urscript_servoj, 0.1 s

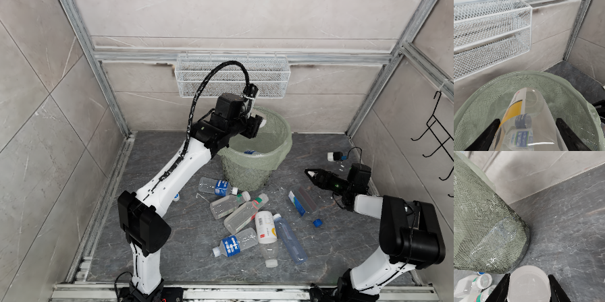R joints -12 97 40 27 -48 18, 421 -267 118, 72 61 -33, 32 -71 -62, 39. L joints -34 109 116 -30 1 1, 465 -14 368, 75 -53 -39, -58 -82 0, 56. Camera -115 74 874, 65 -1 -76, 0 -100 1
servoj([-0.2026, 1.6936, 0.7052, 0.4771, -0.8433, 0.3201]) # right
rq_move(148) # right
servoj([-0.6020, 1.8944, 2.0207, -0.5182, 0.0104, 0.0139]) # left
rq_move(100) # left

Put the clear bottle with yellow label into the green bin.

servoj([-0.2472, 1.8201, 0.7014, 0.6074, -0.8023, 0.0883]) # right
rq_move(255) # right
servoj([-0.5968, 2.0607, 2.2288, -0.7333, -0.0273, 0.0032]) # left
rq_move(211) # left
